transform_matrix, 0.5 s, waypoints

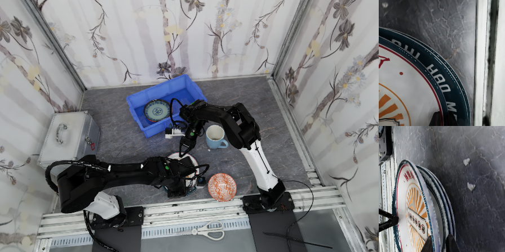R 241 32 48, -59 49 -64, 69 -9 -71, 13. L 81 43 34, -2 -23 -97, -100 4 1, 8. Camera -187 17 913, 56 -3 -83, -9 -100 -2
right matrix: 0.410 0.694 -0.592 0.241 0.865 -0.090 0.494 0.032 0.290 -0.714 -0.637 0.048; gripper: 0.013
left matrix: -0.040 -0.999 -0.016 0.081 -0.973 0.042 -0.227 0.043 0.228 0.006 -0.974 0.034; gripper: 0.008

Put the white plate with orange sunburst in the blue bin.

right matrix: 0.411 0.711 -0.571 0.244 0.853 -0.078 0.516 0.033 0.322 -0.699 -0.639 0.054; gripper: 0.000
left matrix: -0.031 -0.999 -0.018 0.081 -0.980 0.034 -0.197 0.050 0.198 0.012 -0.980 0.029; gripper: 0.007
